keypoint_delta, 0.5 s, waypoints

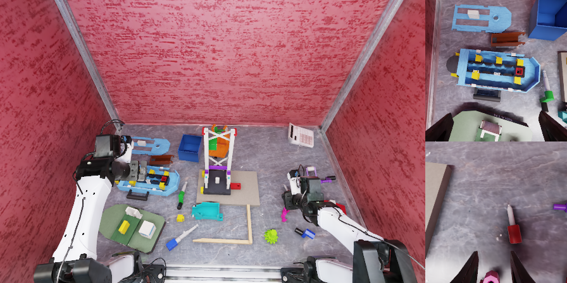R 324 840 411, -10 80 60, 99 3 13, 36. L -289 669 426, 1 85 53, 100 0 -1, 97. Camera 898, 0 76 65, 100 -1 0

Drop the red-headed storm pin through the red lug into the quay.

R525503503490503490498501499 L500500500500500500500500500
